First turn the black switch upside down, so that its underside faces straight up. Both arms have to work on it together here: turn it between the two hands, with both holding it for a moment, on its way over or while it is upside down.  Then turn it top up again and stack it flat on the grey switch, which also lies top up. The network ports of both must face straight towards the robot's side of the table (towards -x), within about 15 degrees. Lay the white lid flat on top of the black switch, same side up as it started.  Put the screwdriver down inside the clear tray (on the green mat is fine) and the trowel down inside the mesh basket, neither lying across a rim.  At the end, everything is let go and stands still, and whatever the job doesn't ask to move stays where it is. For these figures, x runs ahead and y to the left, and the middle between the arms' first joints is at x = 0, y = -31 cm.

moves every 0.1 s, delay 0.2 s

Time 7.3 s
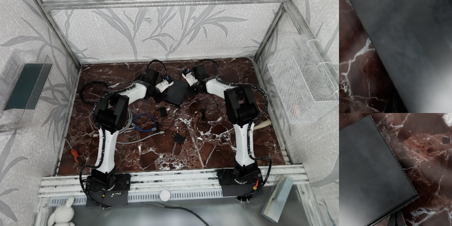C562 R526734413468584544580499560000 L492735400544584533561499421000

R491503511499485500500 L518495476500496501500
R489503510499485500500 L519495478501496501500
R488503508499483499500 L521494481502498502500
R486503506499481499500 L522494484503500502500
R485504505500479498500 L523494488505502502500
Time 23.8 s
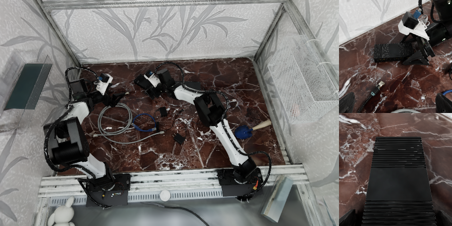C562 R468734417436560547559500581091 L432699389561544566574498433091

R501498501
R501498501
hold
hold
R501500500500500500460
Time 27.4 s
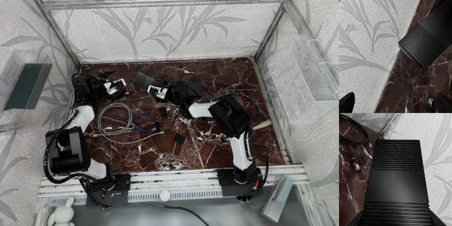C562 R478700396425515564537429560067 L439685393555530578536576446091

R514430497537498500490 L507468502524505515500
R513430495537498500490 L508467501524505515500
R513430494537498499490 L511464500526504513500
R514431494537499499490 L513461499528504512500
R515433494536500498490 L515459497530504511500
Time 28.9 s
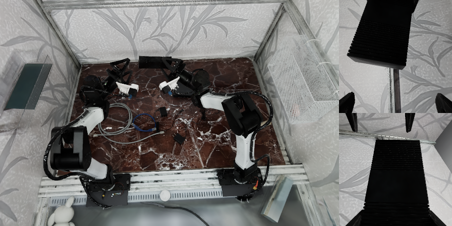C562 R490658398416465543521408467067 L457661394565488575491597523091

R515438494535505499490 L519450499534505504500
R515441495534505499490 L519451498534505504500
R515446497533505498490 L520453497534505504500
R514452499532506498490 L520455497533505504500
R513458502530507498490 L520456496532505504500
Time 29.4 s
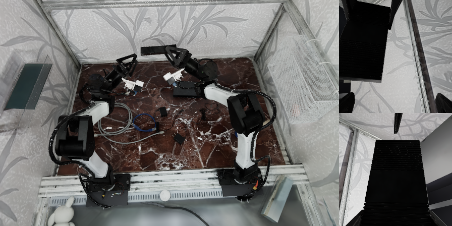C562 R495638397416452527519428433067 L464650396572470562487582556091

R512464505528507499490 L519457497532505503500
R511466506527507499490 L519458497531505502500
R512465506527508500490 L519460499530505502500
R513465506527508500490 L519461499529505501500
R513464506526508500490 L519461500529505501500
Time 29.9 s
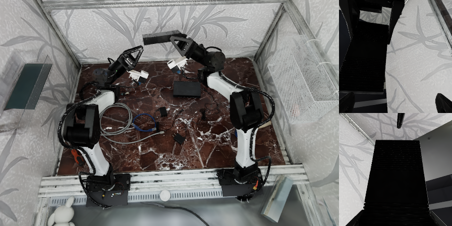C562 R499623398416446511514459410067 L472638398579455542487555582091

R513465507526508501490 L519462500528505501500
R511470508522508501490 L519465501527505501500
R510476509518507501490 L519467501526505501500
R506485510510506501490 L515475501519504501500
R504492511503505502490 L510483501512503501500
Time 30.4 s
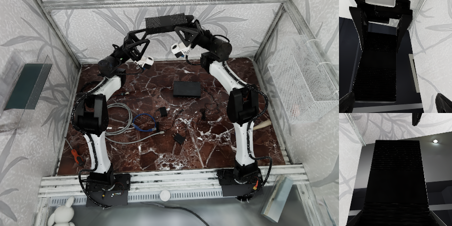C562 R504610398417445496509494401067 L480624400583446517492519598091

R502496512499504502490 L507489501506502501500
R502496513497503502490 L506489503505502500500
R502495513497503503490 L506491504504502500500
R503496514496503503490 L506492505
R503496514495504503490 L505494505500501500500
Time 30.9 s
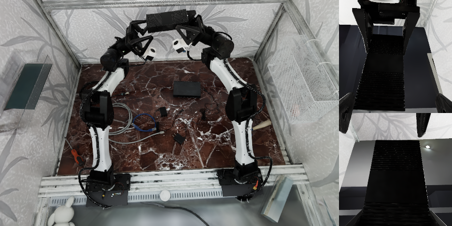C562 R504608397416446492508502400067 L483619400584446506495502600091

R503497514495504503490 L504495504
R503496514495503504490 L503495505
R503496513495503504490 L502496505497501499500
R504495510496503504490 L502496505497501499500
R503496507497502504490 L502497505497501499500
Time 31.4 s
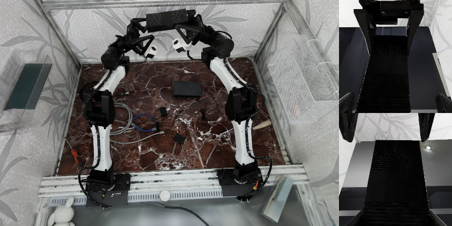C562 R504609399416446494507501400067 L483619400585447503495498600091

R503496504499502503490 L502498505496500499500
R502497501 L501498505496500499500
L500498504497500499500
L499498502
L498497501
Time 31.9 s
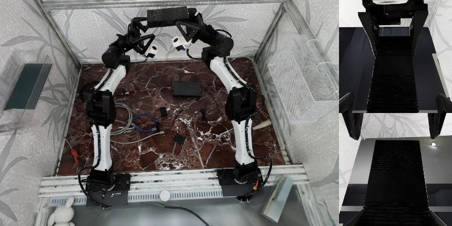C562 R505608401417444498504498400067 L484618401585447504496500600091

L498497500
L498497500
L499498500
L499498500
hold
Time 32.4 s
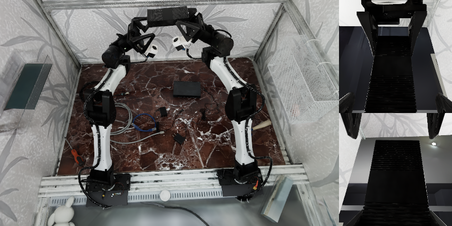C562 R505607401418443498504498400067 L484618401584447504496501600091

hold
hold
hold
hold
L501500499
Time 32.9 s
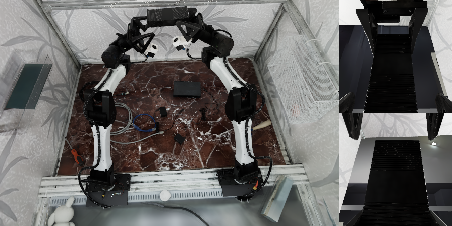C562 R505607401418443498504498400067 L484617401584446504496501600091

L502498499500500499500
L504493497500499498500
L506489495500498497500
L509485495500498497500
L510480494
L509474493
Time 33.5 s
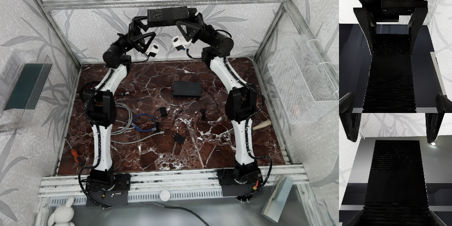C562 R505607401418443498504498400067 L486617402583444505496503600091

L508469491503498499500
L505468490504498499500
L504473490504499499500
L501480491503499500500
L500485492503499500500
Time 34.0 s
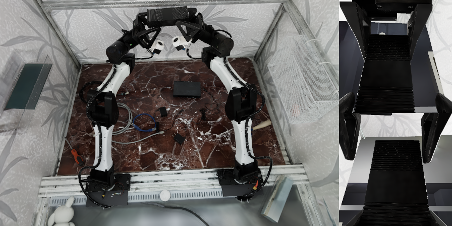C562 R505607401418443498504498400067 L490612403582444507495505600091

L499490493
L499489492503499500500
L499489491504499500500
L499489491504499500500
L498489490504499499500
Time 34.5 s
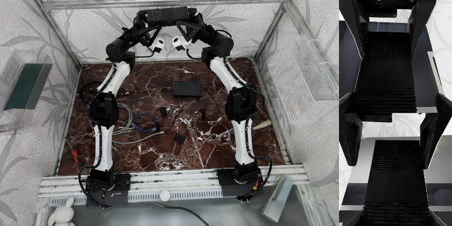C562 R505608401418443498504498400067 L490611403583444507495505600091

L498489490504500499500
L498490491503500499500
L499493493
L500496496
hold
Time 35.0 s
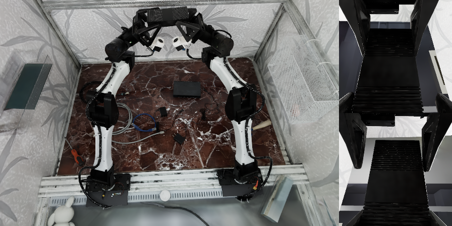C562 R505608401417444497504498400067 L490609401582444506494502600091

L500502501
L500502501
L500502501
L500502502
L500502502
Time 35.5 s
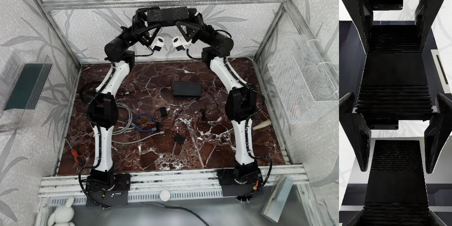C562 R505608401417444497504498400067 L490608400582443505494501600091

L500503502
L500503502
L500502502
L500503502
L500503502
L500503502
L500502502
L500501502
hold
L500501501500500501460
L500501501500500501460
L500501501500500500460
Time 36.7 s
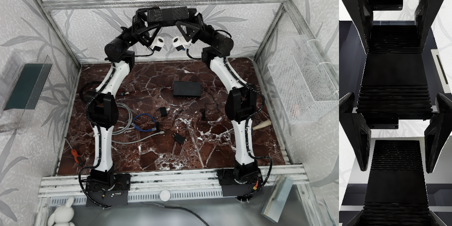C562 R505608401417444497504498400067 L490608400582443506494501600073

L501501501499500500460
L501501501499500500460
L500501501499500501460
hold
hold
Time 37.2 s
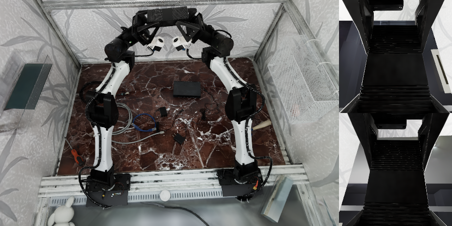C562 R505608401417444498504498400067 L490608400582443505494501600067

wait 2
R500500500500500500527
R500500500500500500527
R500500500500499500524
L500498497
L499496496
L499496496
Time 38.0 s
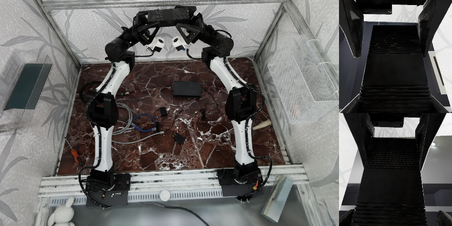C562 R505608401417444497504499400092 L490609402583444507494504600067

L499496496
R501501501 L499496496
R502504501 L499496496
R507511503 L499496496
R512517503 L499496496
